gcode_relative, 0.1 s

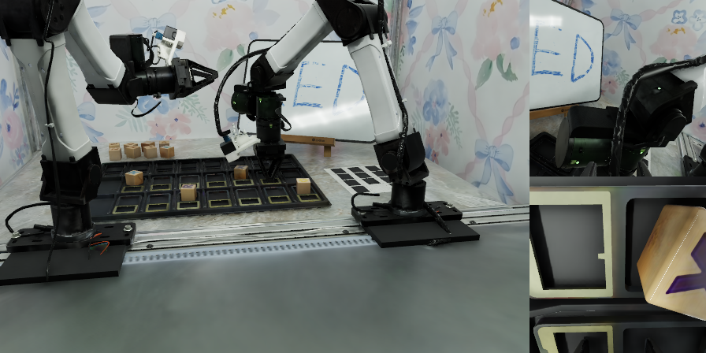R 277 -82 18, 0 0 -100, 100 0 0, 36. L 288 50 254, 28 -96 2, -88 -25 40, 27. Camera -756 90 373, 93 -15 -32, -16 -99 0

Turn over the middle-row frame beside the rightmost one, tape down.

T1 G91 G1 X0.0 Y0.0 Z0.0 A0.1 B-0.1 C0.0 S31.5
T2 G91 G1 X0.0 Y0.0 Z0.0 A0.0 B0.0 C0.0 S26.6
